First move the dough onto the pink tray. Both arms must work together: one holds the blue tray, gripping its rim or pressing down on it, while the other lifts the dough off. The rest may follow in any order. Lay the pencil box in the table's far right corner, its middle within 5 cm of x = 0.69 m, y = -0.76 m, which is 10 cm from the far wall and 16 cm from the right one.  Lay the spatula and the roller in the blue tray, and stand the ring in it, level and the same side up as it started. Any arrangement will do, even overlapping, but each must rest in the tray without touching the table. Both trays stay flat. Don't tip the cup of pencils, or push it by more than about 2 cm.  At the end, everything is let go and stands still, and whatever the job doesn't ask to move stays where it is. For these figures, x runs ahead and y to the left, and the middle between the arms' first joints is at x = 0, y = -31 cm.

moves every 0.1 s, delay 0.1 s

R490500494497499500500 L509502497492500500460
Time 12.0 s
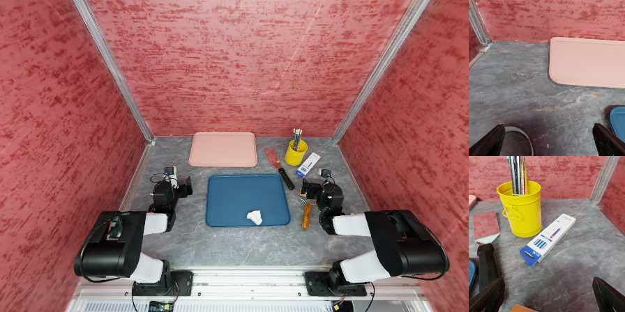C551 R594674363510536593599496491088 L436674360496537593600499505079

R479499488495498500500 L519503493485500499460
R470498482492498501500 L527501492479500499460
R467497479491499501500 L528498492477499498460
R470503476489501501500 L524505488473498499461
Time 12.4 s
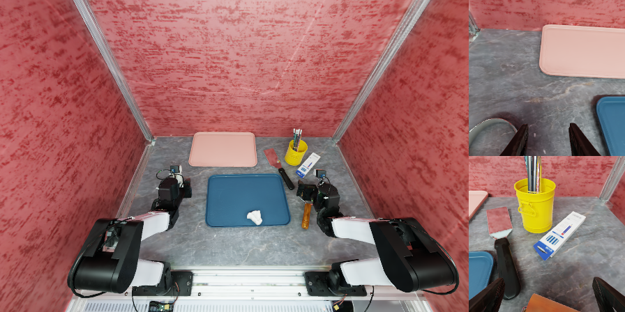C551 R584672359504540592600496497088 L444672360500549587600498501020

R472506476487502500500 L522514482469497499481
R473505478487503500500 L522515478468497500500
R474501480489503500500 L522513478468497500500
R474499480490503500500 L522514478468497500500
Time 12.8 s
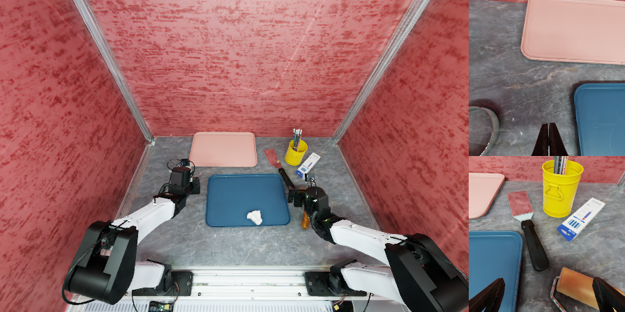C551 R572674352500551586600496502088 L454673358503570571600496500000

R474500478489503500500 L522517476467497501500
R473499479489504500500 L523516474467497501500
R473498479490504500500 L524513474468497501500
R474499479491504500500 L525511474468498500500
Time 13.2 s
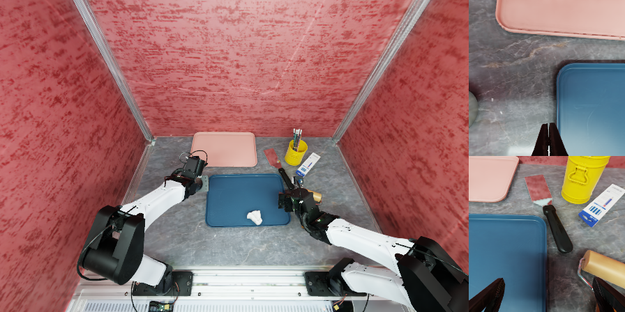C551 R560674345497560580600496506088 L463675355503587549600495502000

R475502478490504499500 L526510473468498500500
R475504479489504499500 L524512473468498500500
R474504479490503499500 L523513472467499500500
R474503479490503499500 L518519473471499500500
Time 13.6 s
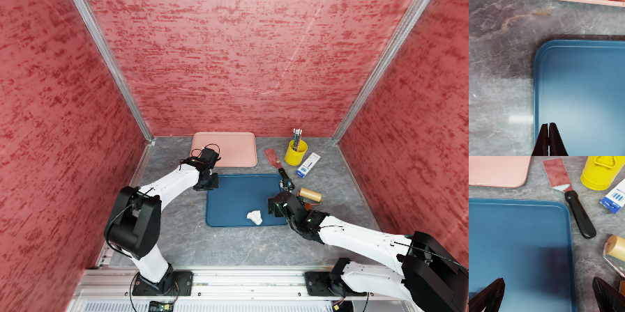C551 R549675338495568573600498509088 L473678353504597524600495503000

R474504478490503499500 L515524474476499500500
R474504479490503498500 L508531477483499501500
R474504480491503498500 L504533483489499501500
R485502486494503498500 L502524490494498500500
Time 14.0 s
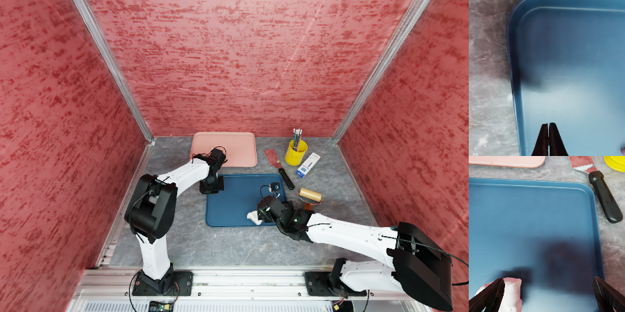C551 R537677332493576565599499512088 L477686349505600506600495504000

R487502487495503499500 L500520492496499500500
R488501488495502499500 L500515495497499500500
R483501488495501499500 L500514496
R486500491495501499500 L499513494497499501500
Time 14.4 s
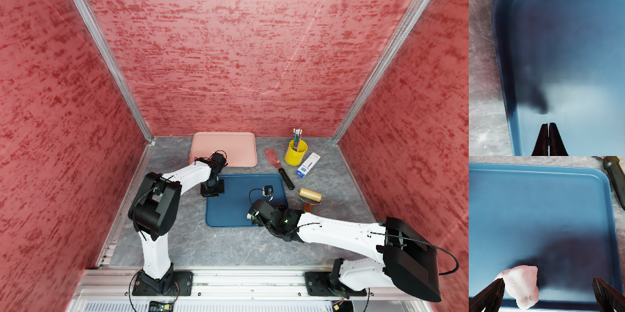C551 R532678328494579561599499512088 L477691348505600506600495505000

R489500492496501499500 L499513493496499501500
R492501492496501499500 L499512493496499501500
R492501492497501499500 L499511494496499501500
R492500493497500499500 L498511493496500502500
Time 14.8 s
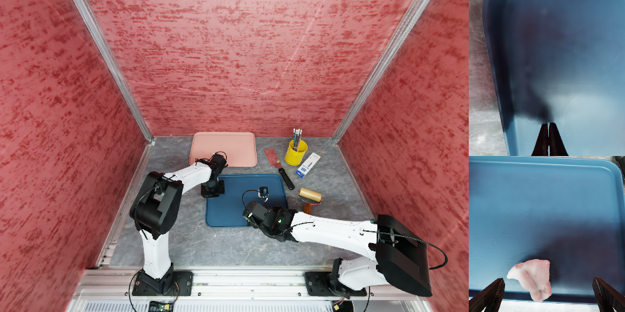C551 R529679326494581558599499512088 L477692349505600506600494505000

R492500494497500499500 L498511492496500502500
R491499494 L498511492496500502500
R491499494497500499500 L498511492496500501500
R494499495 L498510492496500501500
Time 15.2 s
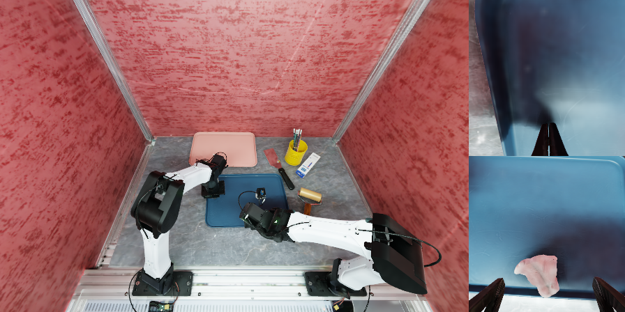C551 R526680324493582556599500512088 L477694349505600506600494505000

R497498497 L498508492496500501500
R499498497 L498508492496500502500
R499498498 L498508492496500502500
R499498498 L498508492496500502500
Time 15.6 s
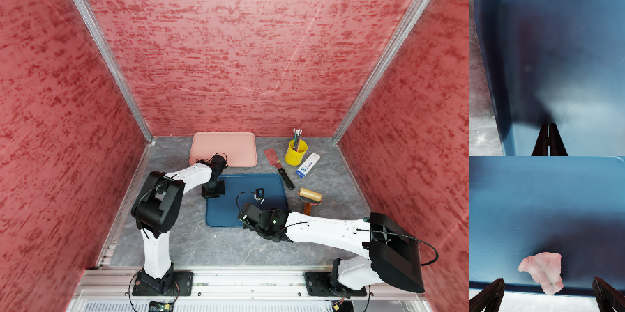C551 R526680324493583555599500512088 L477694349505600506600494505000

R499498499 L498508492496500501500
R499498499 L498508492496500501500
L498508492497500502500
L498508492497500502500
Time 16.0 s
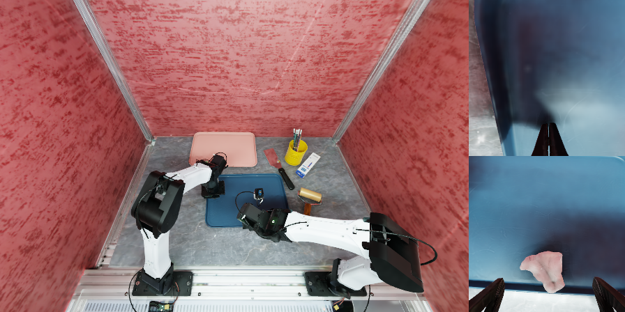C551 R525679323494583555599499512088 L477694349505600506600494505000

L498508493497500501500
L498508493497500501500
L498508493497500501500
L498508492497500501500
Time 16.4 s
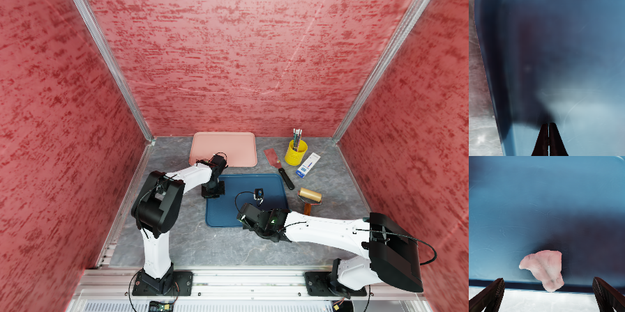C551 R526679323494584555599499512088 L477694349505600506600495505000

L498508493497500501500
R495510501501499500500 L498509493497500501500
R490520502501498500500 L498510493497500501500
R490530506 L498510492497500501500
R493535509 L498510493497500501500
R498529509 L498510493497500501500
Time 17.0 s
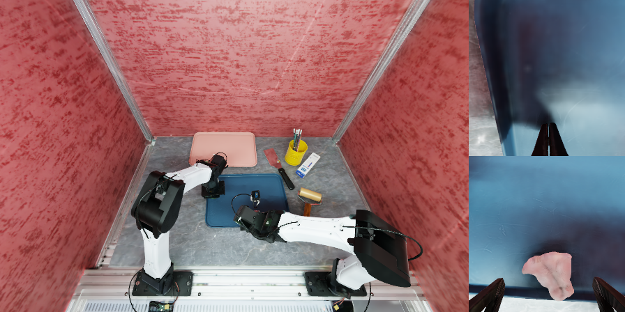C551 R523687324495584554599498513088 L477694349505600506600495505000

R500522508 L498510492497500501500
R500511507 L498510493497500501500
R501505506 L498510492497500501500
R504504504 L498510493497500501500
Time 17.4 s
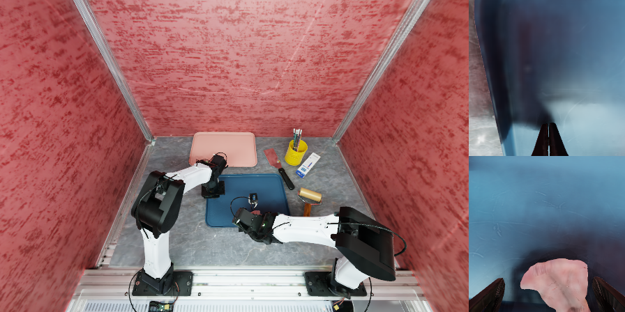C551 R521691325493583555599499514088 L477694349505600506600495505000

R505505502 L498510492497500501500
R506506502 L498510492497500501500
R507506502 L498510493497500501500
R506505501499500499460 L498510493497500501500
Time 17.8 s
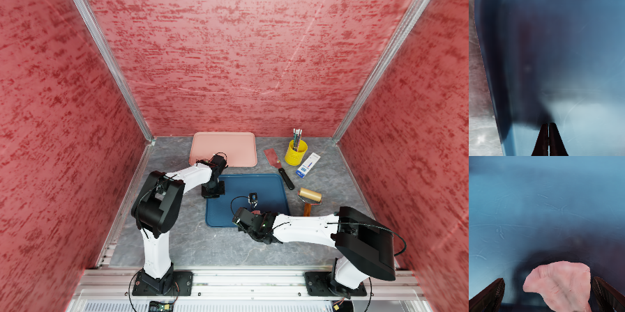C551 R522691325493583556599499514088 L477694349505600506600494505000

R503503500499500500460 L498510492497500501500
R500501500500499500461 L498510493497500501500
R500501499500499500477 L498510493497500501500
R500501499499499500478 L498510493497500501500
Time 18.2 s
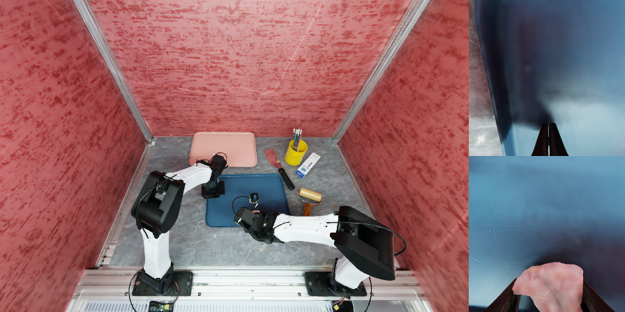C551 R522692326493583556599499514052 L477694349505600506600494505000

R501501499499500500478 L498510492497500501500
R500501499499500500478 L498510492497500501500
R501490495 L498510493497500501500
R501481493 L498510492497500501500
R501479492 L498510493497500501500
R501474493 L498510492497500501500
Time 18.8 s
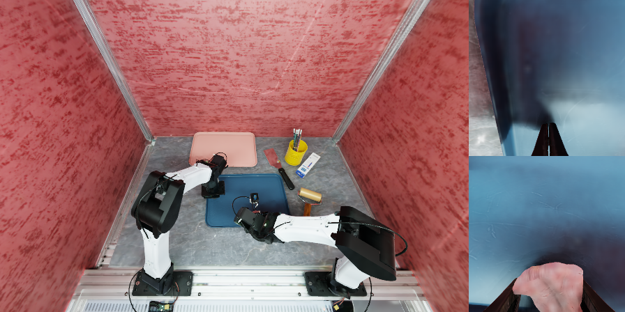C551 R524691325494584554599497514052 L477694349505600506600494505000

R498471494 L497510492497500501500
R496471493 L497510493497500501500
R494471494502500503490 L497510492497500502500
R493473495502500504490 L498510492497500502500
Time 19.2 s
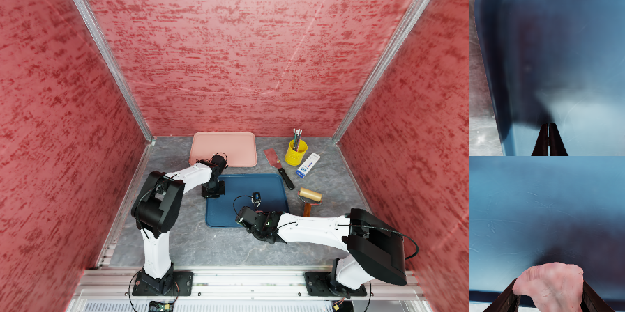C551 R525687323495584553599496515052 L477694349505600506600494505000

R494474497502501504490 L498510493497500501500
R493474498502501504490 L498510492497500501500
R492474498502501504490 L498510492497500501500
R492474497503501504490 L497510493497500501500
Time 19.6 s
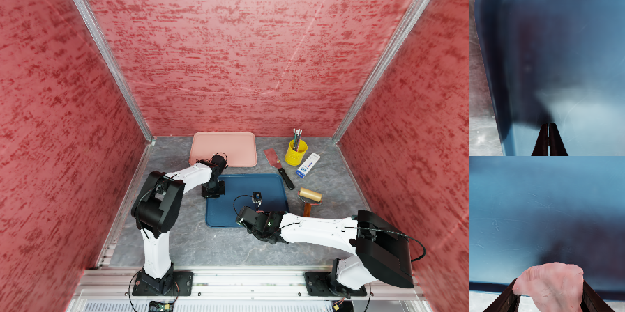C551 R525684322496585553599496514052 L477694349505600506600494505000

R492477498503501504490 L497510493497500501500
R493480499503501504490 L498510493497500501500
R493481500503501503490 L498510492497500501500
R493481501503501503490 L498510493497500501500
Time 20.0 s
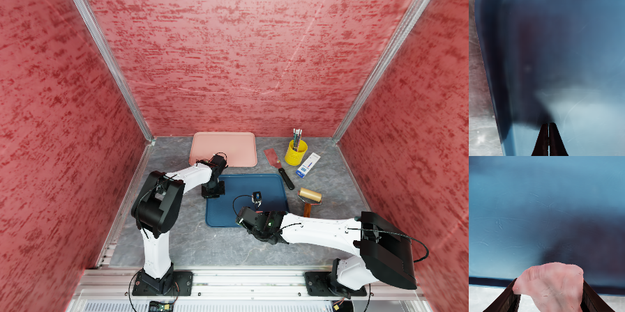C551 R525683321496585553599496514052 L477694349505600506600494505000

R492481501503500504490 L497510493497500501500
R492482501503500504490 L497510493497500502500
R494484501503500504490 L498510492497500501500
R496489502502501502490 L498510493497500501500
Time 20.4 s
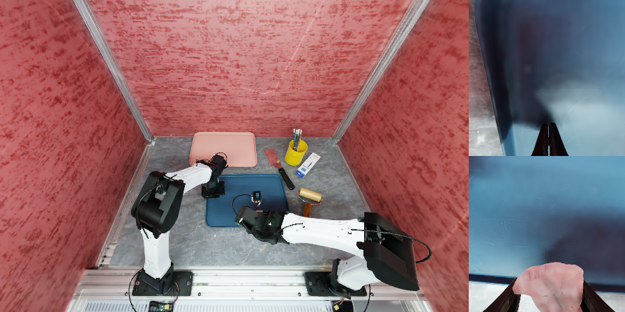C551 R523680321493584554599499515052 L477694349505600506600494505000

R500496502 L498510493497500501500
R501500501 L498510493497500501500
R502502501 L497510492497500501500
R502502501 L497510493497500501500
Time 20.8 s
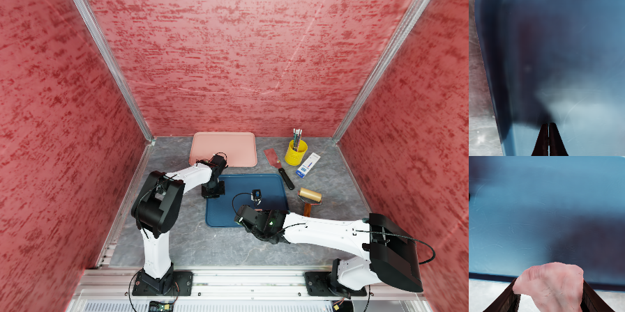C551 R523678322493583555599500514052 L477694349505600506600494505000

R501502501 L498510493497500501500
L498510492497500501500
L497510493497500502500
L497510493497500501500
L498510493497500501500
R500502500 L498510493497500501500
L497510493497500501500
R500500512500498500490 L497510493497500501500
R499499525500497500490 L498510493497500501500
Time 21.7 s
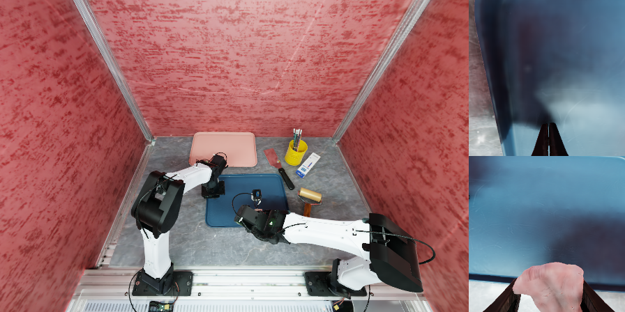C551 R523678322493583555599499514052 L477694349505600506600494505000

R497497537500496500490 L497510493497500502500
R493495544500494501490 L497510492497500501500
R488494544500492503490 L498510493497500501500
R486494543499490503490 L498510493497500501500
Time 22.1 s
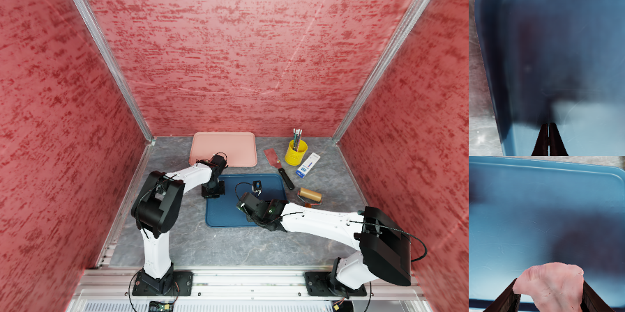C551 R525677335495583556599497514052 L477694349505600506600494505000

R486495542499490503490 L497510493497500501500
R486495543499490503490 L497510493497500502500
R486496543499489503490 L498510493497500501500
R487496543499489503490 L498510493497500501500
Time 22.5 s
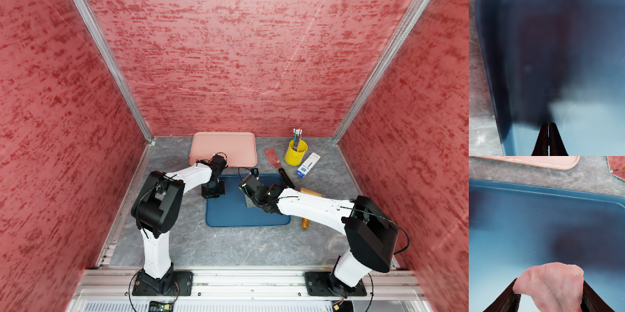C551 R523677349493583555598496519052 L477694349505600506600494505000

R487496544499489504490 L498510493497500501500
R487497544499489504490 L498510493497500502500
R487497544499489504490 L498510493497500502500
R487497544500489504490 L497510493497500501500
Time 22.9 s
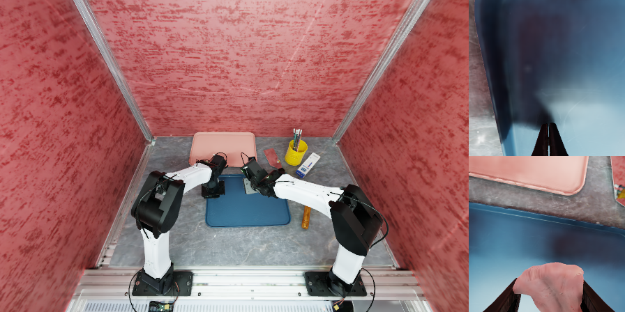C551 R522676363489584553597497524052 L477694349505600506600494505000

R488498543499488503490 L498510493497500501500
R489499542499488503490 L498510493497500501500
R490502542499488503490 L498510493497500501500
R491504540498488502490 L497510493497500501500
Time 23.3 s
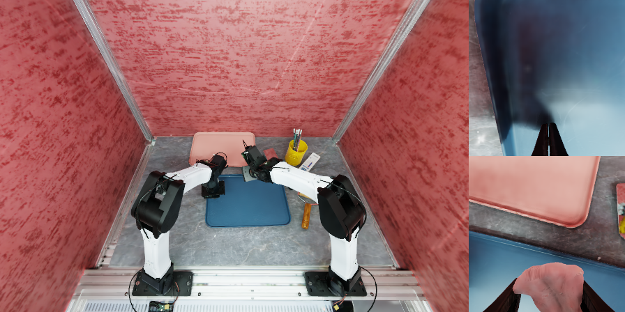C551 R519676378484583554595498531052 L477694349505600506600494505000

R491506540498488502490 L498510493497500501500
R491506540497488502490 L498510493497500501500
R492506539497488502490 L497510493497500501500
R493506538497489502490 L498510492497500501500
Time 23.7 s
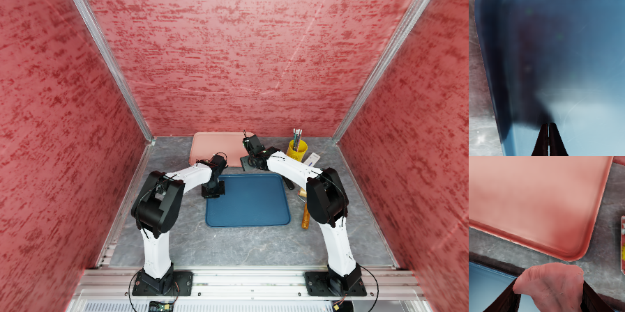C551 R517677395480583552592498538052 L477694349505600506600494505000

R494510536497489502490 L498510492497500501500
R494513534497489502490 L497510493497500501500
R495513521496491502490 L497510492497500502500
R495520512496493502490 L497510493497500501500
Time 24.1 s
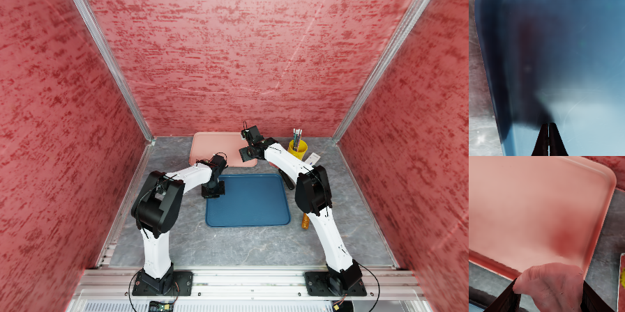C551 R516679407478582552590497543052 L477694349505600506600494505000

R494523506496494502490 L498510493497500501500
R492523508497494503490 L498510493497500501500
R493519508498495503490 L497510493497500501500
R494516506498496503490 L497510492497500502500
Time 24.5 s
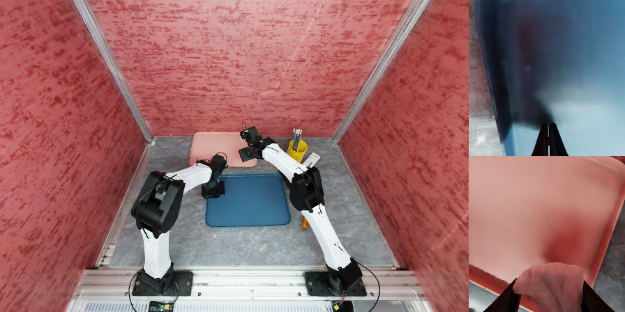C551 R515686409477584549589497545052 L477694349505600506600494505000

R496513505499497503490 L498510492497500501500
R495510506500497504490 L498510493497500501500
R495510506500497504490 L498510493497500501500
R495510507500497504490 L498510493497500501500
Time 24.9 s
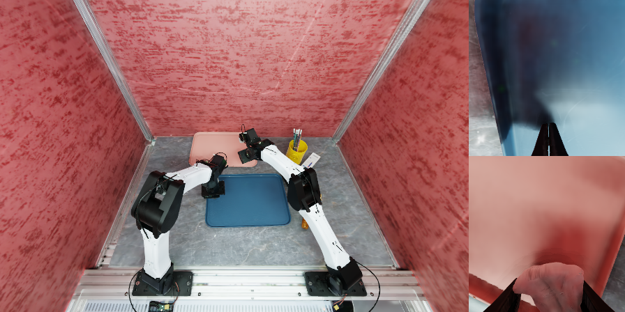C551 R515689409478585548589497546052 L477694349505600506600494505000

R494510508500497505490 L497510493497500501500
R494509508501497505490 L497510493497500501500
R495506507501497505490 L498510492497500502500
R495504507501497505490 L498510493497500502500
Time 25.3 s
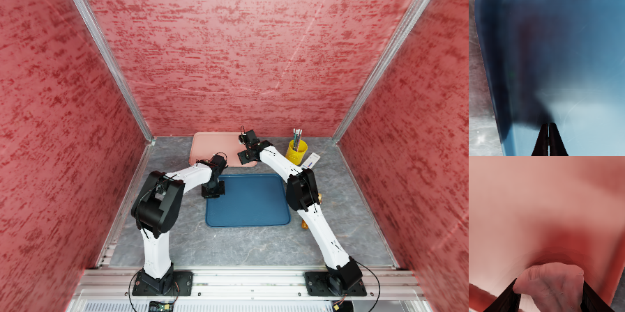C551 R514692409478585548589497546052 L477694349505600506600494505000

R496504506501497504490 L497510493497500501500
R496504505500497504490 L498510492496500501500
R496503505500497504490 L498510492496500501500
R496504505500498504490 L498510493497500501500
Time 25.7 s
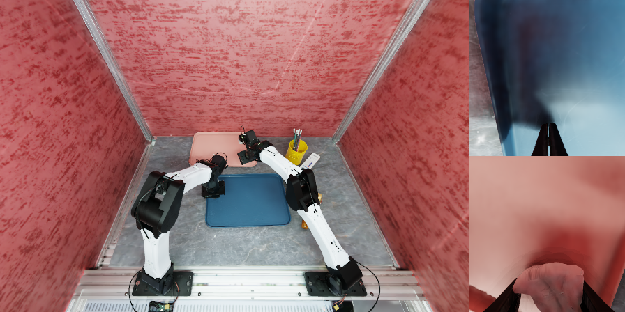C551 R514692410477585548589498546052 L477694349505600506600494505000

R497504503500498504490 L498510493497500501500
R498503502 L497510492497500501500
R499503500 L497510493497500501500
R499504499 L498510493497500501500
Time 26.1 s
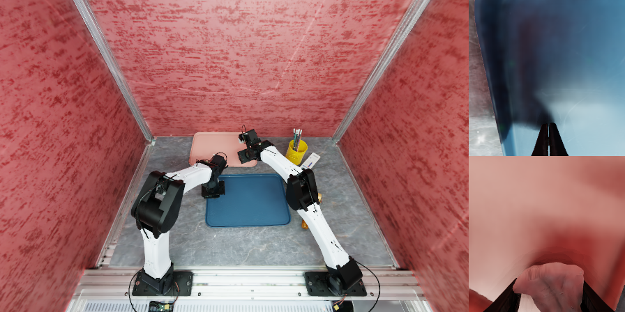C551 R513692411473584548588501548052 L477694349505600506600494505000

R500504498 L498510493497500501500
R500504497 L497510493497500501500
R501503497 L497510493497500501500
R501503496 L498510493497500501500
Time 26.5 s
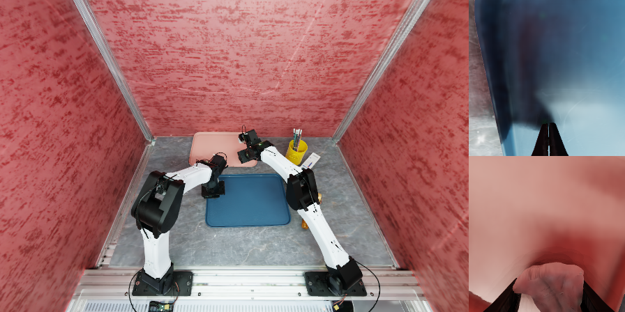C551 R513692412473583549588501548052 L477694349505600506600494505000

R501503496 L497510493497500501500
R501503496 L498510493497500501500
R501503496 L498510493497500501500
R501503496 L498510493497500501500
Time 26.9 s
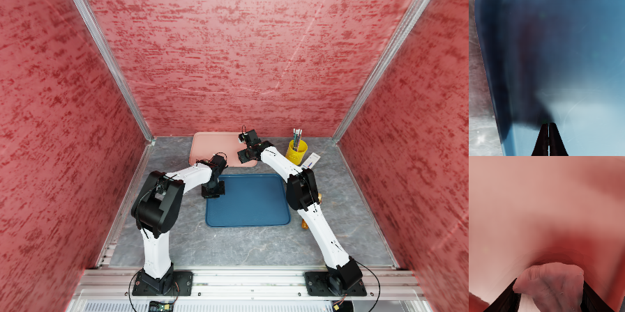C551 R513692412473583549588501548052 L477694349505600506600494505000

R501503496498500499517 L497510493497500501500
R501503496498500499517 L497510492497500501500
R501503496498500499514 L498510493497500501500
R499496501 L498510493497500501500
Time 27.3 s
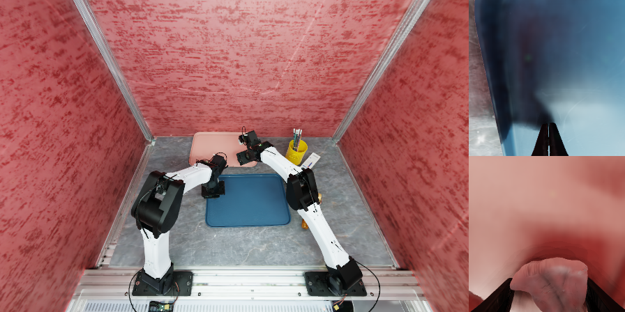C551 R514694410474584547588501548067 L477694349505600506600494505000

R499495502 L497510493497500502500
R499495502 L498510493497500501500
R501481498 L498495492497500501500
R503468495 L498481492497500501500
R507454489 L494464494497500501536
R510440485 L490448495498500501536
R516438481503504502488 L480445504502499500523
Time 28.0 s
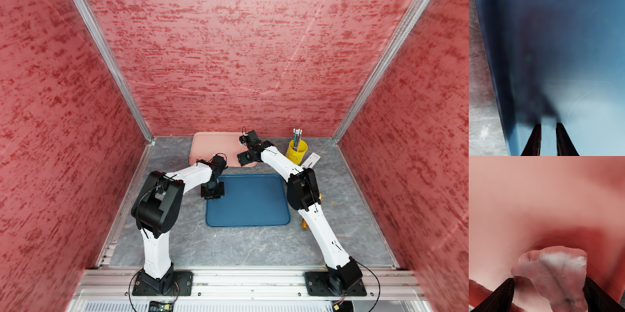C551 R516691406476587542588501548068 L476692346503600500600497505036

R520441480504507503488 L470448508506499500500
R525456478503510503493 L458457509508498500500
R527469481503513503500 L452464510508498501500
R530477484503514502500 L451471509509500502500
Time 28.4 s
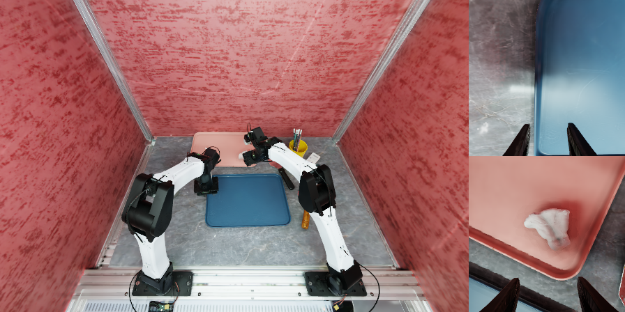C551 R524681393479590538591503542056 L465683347503600502599496509036

R532478485504515502500 L452475508509501503500
R532475486505516502500 L452477508509501503500
R532472486505516503500 L453477511511501503500
R531472487506517503500 L452477513512501502500
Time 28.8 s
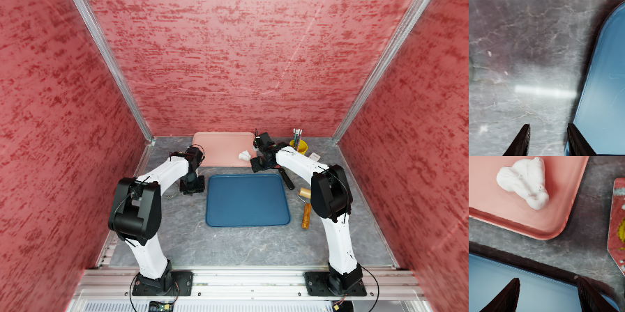C551 R533682384485592535595503531056 L452682347502600502599498512036

R532475486505518502500 L452478514512501503500
R533480484504518501500 L452479515512501503500
R533482483503517501500 L453480515512502503500
R534484481503517501500 L452481515512502503500
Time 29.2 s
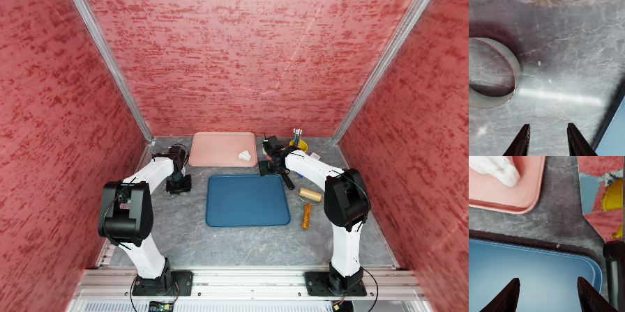C551 R543680376490594534599504517056 L438682348501600506599499514036

R535485480503516501500 L452481515512502504500
R535486479502516500500 L453482515512502504500
R534487479502515500500 L453483515512502504500
R534489479502515500500 L454485514511502504500
